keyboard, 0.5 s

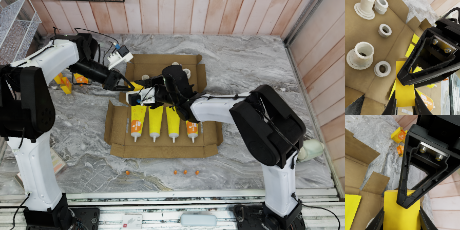R -101 613 416, -82 37 43, -1 -76 64, 42. L -129 606 416, 82 57 -8, 34 -60 -73, 20. Camera 702, 3 89 45, 100 -3 0

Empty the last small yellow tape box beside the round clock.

R> d4 r4 s3 z24 L> x1
